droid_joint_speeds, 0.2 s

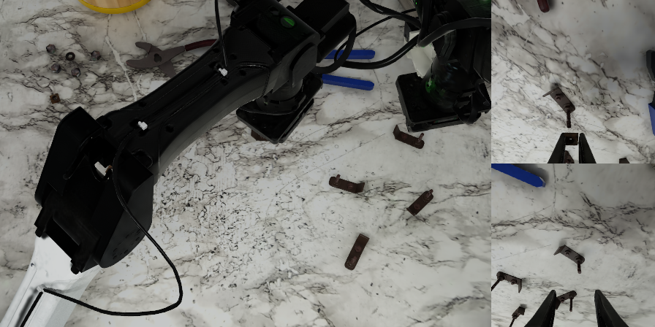R joints 13 110 86 -66 0 2, 349 -221 79, 0 0 -100, 19 -98 0, 37. L joints -42 138 124 -73 0 -95, 357 -25 56, 5 -5 -100, 79 -61 7, 12. Camera -1 9 858, 35 2 -94, 1 -100 -1

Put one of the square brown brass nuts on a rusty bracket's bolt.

[0.00, 0.00, 0.00, 0.00, 0.00, 0.00, 0.58, 0.00, 0.00, 0.02, -0.02, 0.00, 0.00, 1.00]
